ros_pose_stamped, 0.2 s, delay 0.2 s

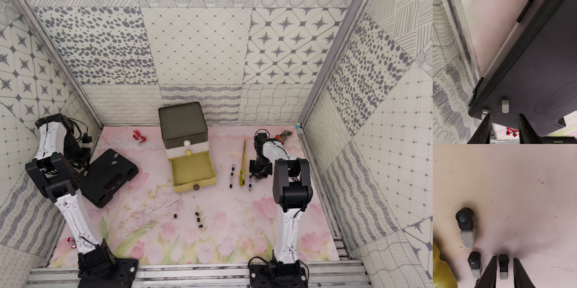R 402 -265 16, -3 0 -100, -10 -99 0, 20. L 367 518 103, -18 0 -98, 2 -100 0, 31. Camera -91 -79 908, 61 2 -79, 4 -100 1
right_pose: {position: {x: 0.4019, y: -0.2652, z: 0.0162}, orientation: {x: 0.999, y: -0.053, z: -0.013, w: 0.001}}
right_gripper: {position: 0.0196}
left_pose: {position: {x: 0.3668, y: 0.5178, z: 0.1028}, orientation: {x: 0.996, y: 0.010, z: -0.088, w: 0.001}}
left_gripper: {position: 0.0314}

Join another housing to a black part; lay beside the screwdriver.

right_pose: {position: {x: 0.3637, y: -0.2159, z: 0.1001}, orientation: {x: 0.999, y: -0.030, z: 0.011, w: 0.007}}
right_gripper: {position: 0.0318}
left_pose: {position: {x: 0.3666, y: 0.5178, z: 0.1029}, orientation: {x: 0.996, y: 0.010, z: -0.088, w: 0.001}}
left_gripper: {position: 0.0324}
